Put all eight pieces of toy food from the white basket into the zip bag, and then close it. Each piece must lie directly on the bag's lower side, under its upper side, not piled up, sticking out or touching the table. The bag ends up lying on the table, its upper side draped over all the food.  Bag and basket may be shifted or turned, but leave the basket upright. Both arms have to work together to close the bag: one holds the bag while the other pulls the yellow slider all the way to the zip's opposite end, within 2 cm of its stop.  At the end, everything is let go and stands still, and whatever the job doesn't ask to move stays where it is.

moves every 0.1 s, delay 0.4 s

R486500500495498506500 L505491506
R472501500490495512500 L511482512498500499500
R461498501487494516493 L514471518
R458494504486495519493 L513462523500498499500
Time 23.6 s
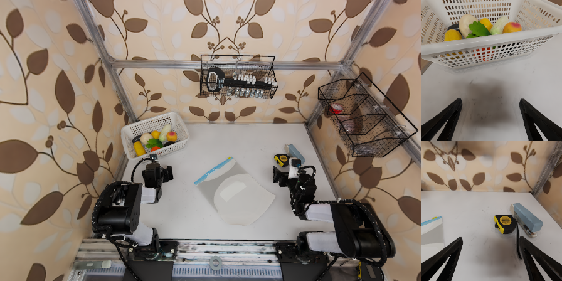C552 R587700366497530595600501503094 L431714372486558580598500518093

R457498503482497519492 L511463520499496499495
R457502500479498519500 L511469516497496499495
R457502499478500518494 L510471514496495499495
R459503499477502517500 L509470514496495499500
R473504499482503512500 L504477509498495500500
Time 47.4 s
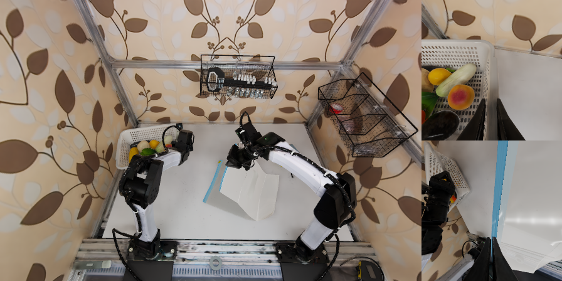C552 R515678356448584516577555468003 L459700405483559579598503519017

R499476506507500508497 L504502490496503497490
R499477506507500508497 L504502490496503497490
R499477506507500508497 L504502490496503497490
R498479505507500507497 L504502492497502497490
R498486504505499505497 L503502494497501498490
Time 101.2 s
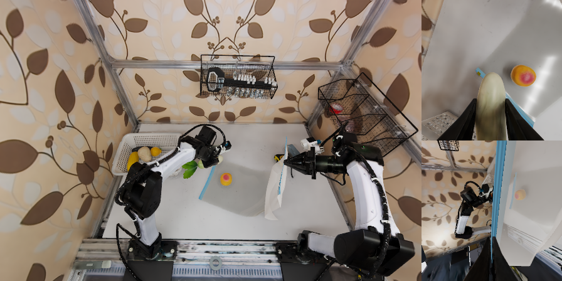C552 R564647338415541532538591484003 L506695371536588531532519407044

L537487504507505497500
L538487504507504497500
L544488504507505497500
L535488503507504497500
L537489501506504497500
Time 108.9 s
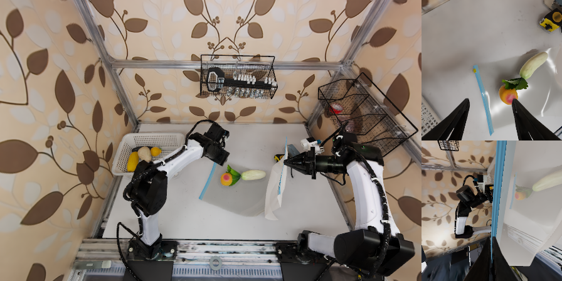C552 R564647338415541532538591484003 L506689374530589535584493446069

L478506501496488501505
L481506500496489501505
L480506500496489501500
L480507501496490502500
L482507500496491502500
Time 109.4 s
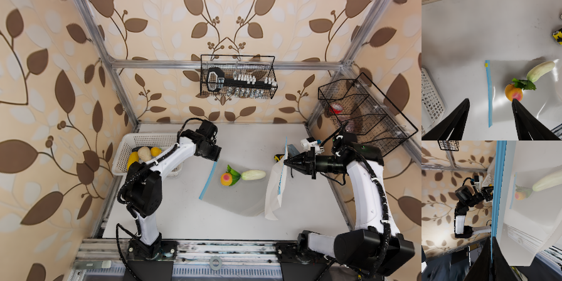C552 R564647338415541532538591484003 L498688376526590535591489460071

L482507500496491502500
L483506500497491502500
L483505501497492502500
L486506501498494502500
L489507500497495502500
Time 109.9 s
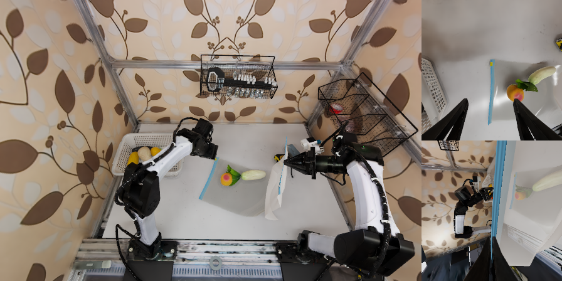C552 R564647338415541532538591484003 L494687376524590535594487469073

L492508499498496503500
L493508499498497503500
L493507499498497503500
L493507499498498503500
L494507499498498502500
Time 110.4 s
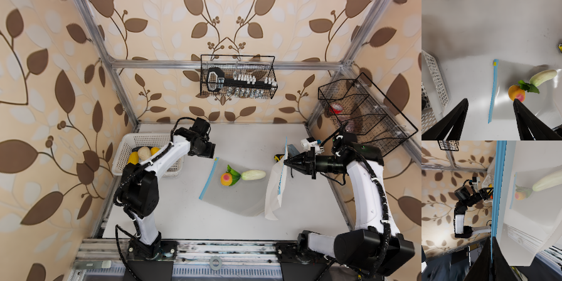C552 R564647338415541532538591484003 L491687377523591535596486474073

L495506500
L496506500
L498505500
L500504500
L500503500
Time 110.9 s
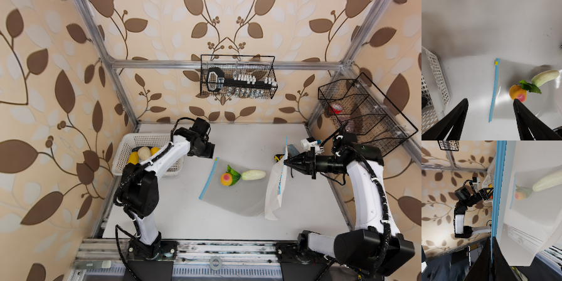C552 R564647338415541532538591484003 L490687377521591535596487476073

L501503500
L501503500
L501503500
L501503500
L500503500
L500503500
L500503500
L501502500
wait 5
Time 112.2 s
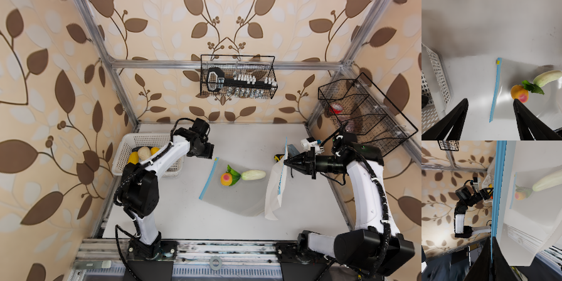C552 R564647338415541532538591484003 L489688377520592534596488477073

L487497503499492499500
L473494506498484498500
L462491508496477497500
L457488508496474496500
L458484507497474496500
L460479508498474496500
L460475509500473496500
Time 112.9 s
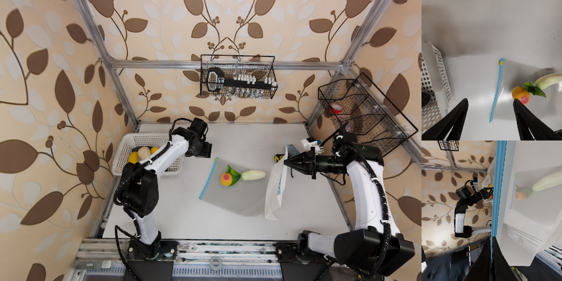C552 R564647338415541532538591484003 L484689378517592534598486488073

L460474510500473496500
L460476508500473496500
L459477508499473496500
L459480508499473496500
L459482508498472496500
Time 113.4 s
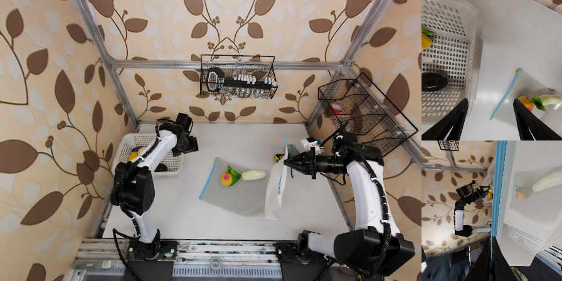C552 R564647338415541532538591484003 L467687382510594532596482523073

L460486507497472496500
L460488506497473496500
L461490505497473496500
L462491505497473497500
L464494506497473497500
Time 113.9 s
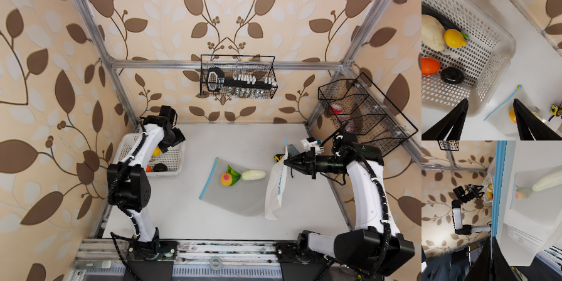C552 R564647338415541532538591484003 L451681386504594533581478554073

L465497507498473497500
L466503506498472496500
L466506507498472496500
L469511508498472496500
L471514510498472496500
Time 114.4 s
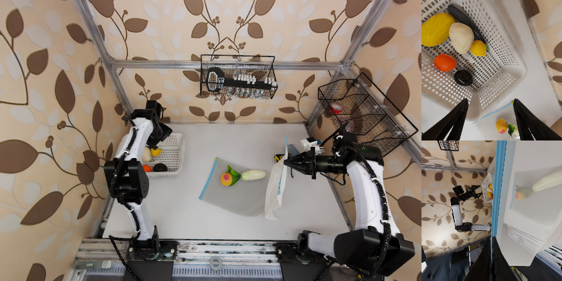C552 R564647338415541532538591484003 L436680390498595530557477579073

L476521510499473496500
L479522511500474497500
L484517510501479498500
L488517509501483499500
L491517507501487499500
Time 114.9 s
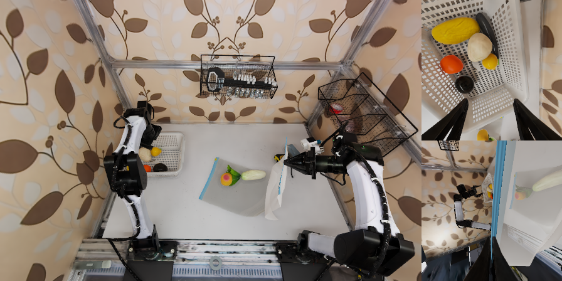C552 R564647338415541532538591484003 L425687393495597523526479594073

L493516506500489500500
L493516505500490500500
L493513504500492500500
L494511503500493500500
L494510502500494501500
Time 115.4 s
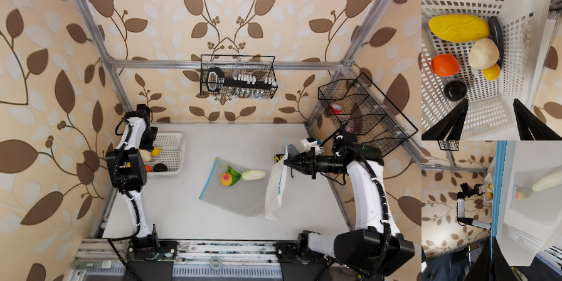C552 R564647338415541532538591484003 L422695396493597522505478597073

L494510502499494501500
L494511501499494501500
L495509501499495501500
L495505500500496501500
L496503499
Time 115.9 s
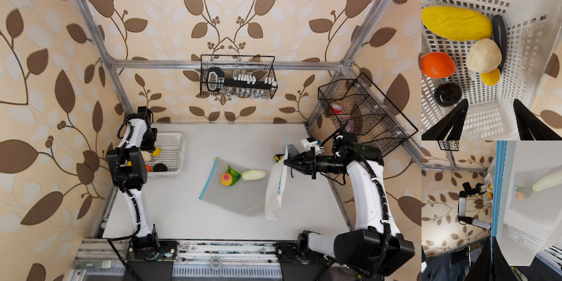C552 R564647338415541532538591484003 L421699398492597522498478598073

L496502498
L496501498
L496500498
L497500498
L498500498
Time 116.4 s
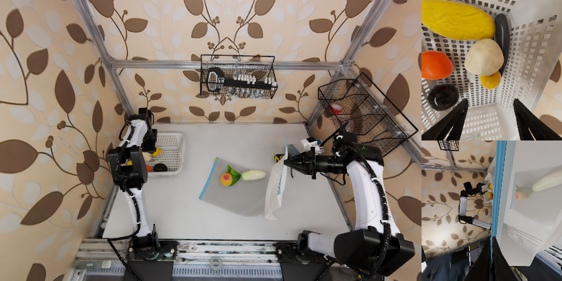C552 R564647338415541532538591484003 L421701398492597521494478597073

hold
hold
hold
hold
L501501501498499505500
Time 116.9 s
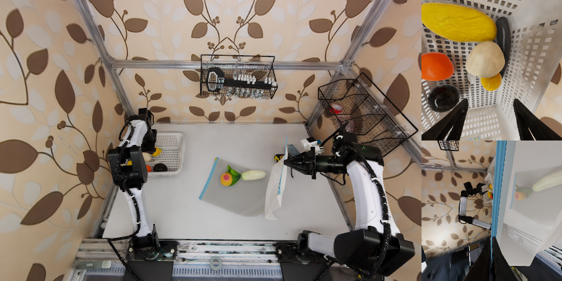C552 R564647338415541532538591484003 L420701398491597521493478597073

L502503502497498511500
L503505503496497515500
L505506504496497518500
L502512506497497513500
L497517506498498509500
L493523508500498505500
L492525509501499503500
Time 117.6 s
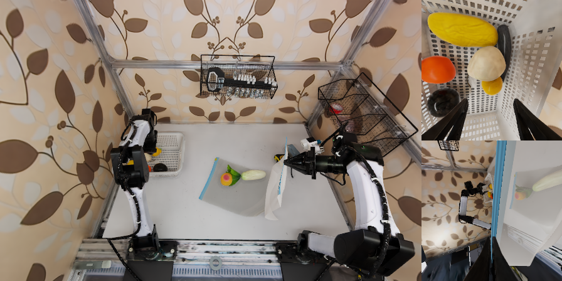C552 R564647338415541532538591484003 L420703398479596518493481598073

L493524507
L494522506
L496519506
L497517505
L497516504
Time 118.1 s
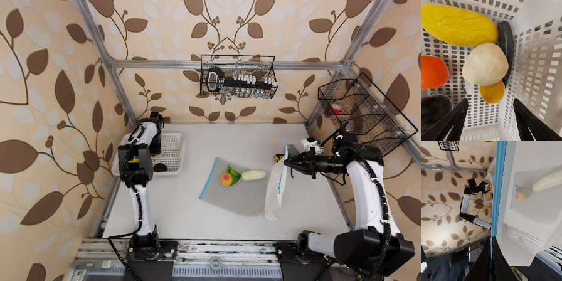C552 R564647338415541532538591484003 L420711400472595516493481598073

L498512503
L498511503
L498512502
L497514502
L497513501
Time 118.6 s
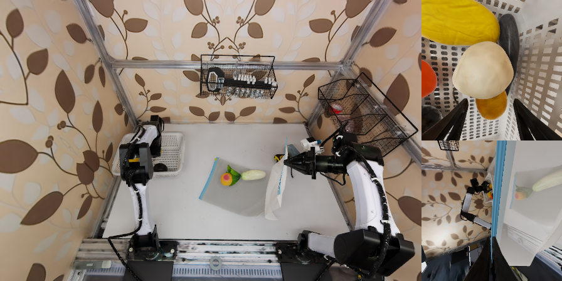C552 R564647338415541532538591484003 L419716401472595517492480598073

L498512501
L499509500498501501495
L499507500498501501495
L499506499498501501493
L500505500498501501493
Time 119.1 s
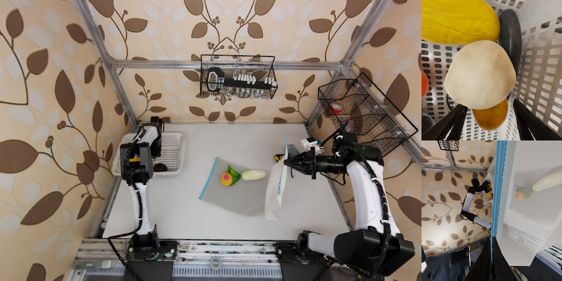C552 R564647338415541532538591484003 L418718402472594517492480598073

L499505500498501501493
L500504500499501501493
L500501501499501501493
L500499500500501501493
L500499500499501500493
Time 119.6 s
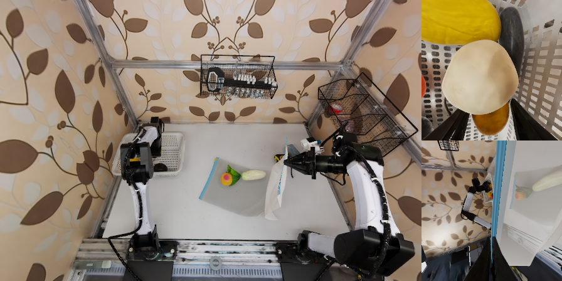C552 R564647338415541532538591484003 L418720402472595516492481598061

L500500500500501500493
L501499500500501500493
L501500500500500500495
L501500500500500500506
hold
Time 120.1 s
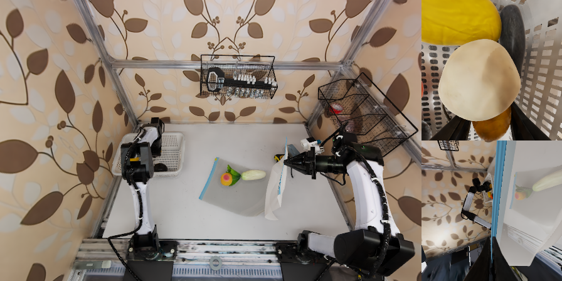C552 R564647338415541532538591484003 L418720402471594516493481598053

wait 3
L503484496
L506468493
L511447490500504500500
L515427487501507499500
L524413486503513499500
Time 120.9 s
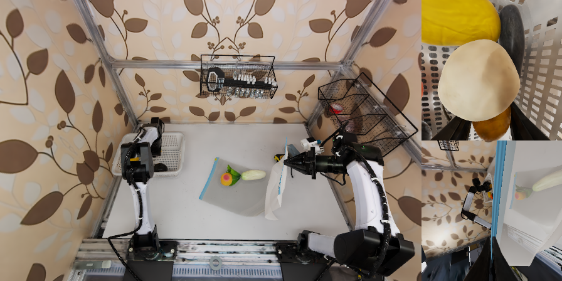C552 R564647338415541532538591484003 L418720402471594516493481598053

L520429489504511499500
L525435484502514498500
L535448479500518497500
L546450475499523497500
L552454476501524496500
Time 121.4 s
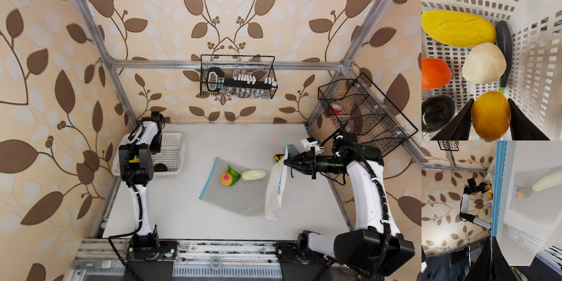C552 R564647338415541532538591484003 L422702399472594518502482598053

L552462477502523496500
L543475478500519496500
L542487479499519496500
L542491481500519496500
L541491482501518496500
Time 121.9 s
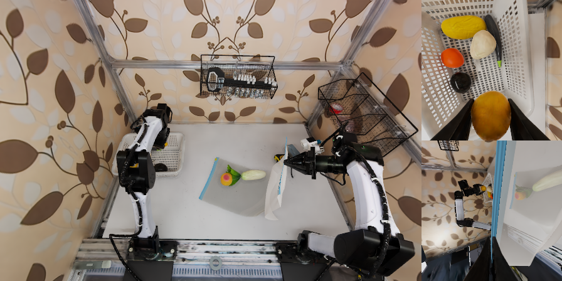C552 R564647338415541532538591484003 L438686392477594523527483595053

L544489485503518495500
L545489488504519494500
L543492488504518494500
L544493488504518494500
L546493488504518494500
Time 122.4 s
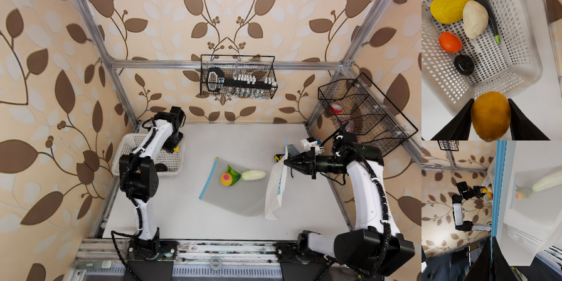C552 R564647338415541532538591484003 L453686384482596523548489587053

L544492489505518494500
L545492489505518494500
L545492488504518494500
L544491489504517494500
L545492488504518494500
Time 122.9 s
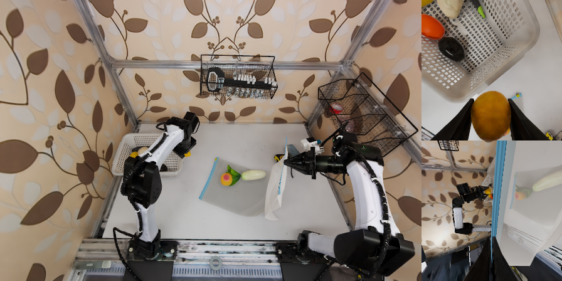C552 R564647338415541532538591484003 L469689379488596525567489574053

L546494488503518494500
L544496488503518494500
L546497488502518494500
L547499488502518494500
L547501488501518494500
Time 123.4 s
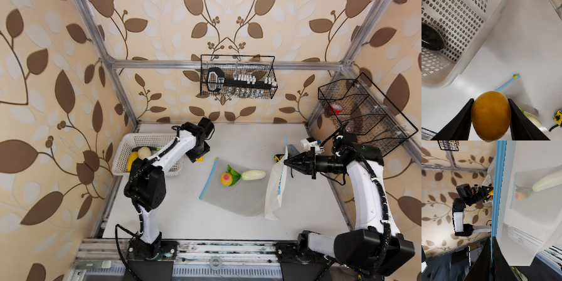C552 R564647338415541532538591484003 L484690373495596528581488557053

L549502488501518494500
L550503490501518494500
L552500491501518494500
L554498491502518493500
L554497490502518493500
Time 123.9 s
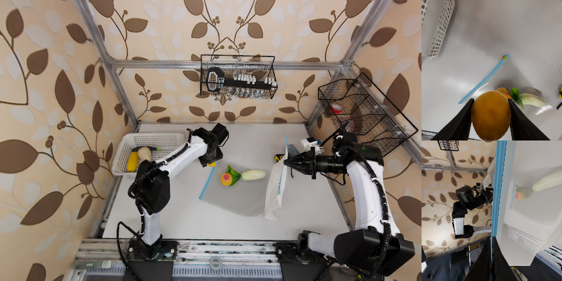C552 R564647338415541532538591484003 L500691367502596528592487537053

L554498489501518494500
L541496493501513494500
L540497493501513494500
L541497490500514494500
L549497489501515494500
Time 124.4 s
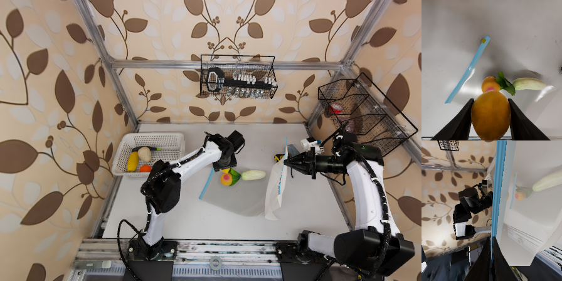C552 R564647338415541532538591484003 L517694361509596527598487515053

L540497490500512494500
L540498486499513495500
L540498487499513495500
L547497488500515495500
L536498488499512496500
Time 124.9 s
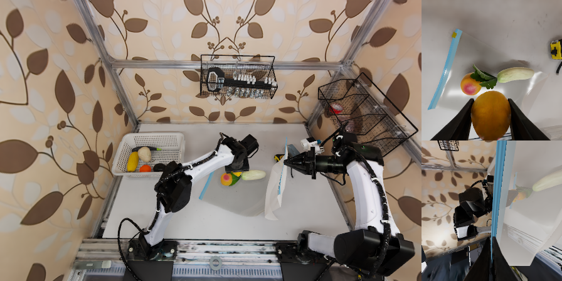C552 R564647338415541532538591484003 L532696358515595526599485499053

L535506485498513496500
L533511485498513496500
L538515486499514496500
L532524490499512495500
L526527493500510494500
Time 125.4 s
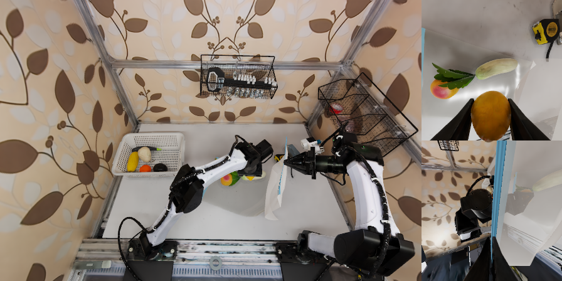C552 R564647338415541532538591484003 L545698353519595524597484484053

L518525496500507493500
L515515499500505493500
L515511501500503493500
L515510502501503492500
L511515500500502494500
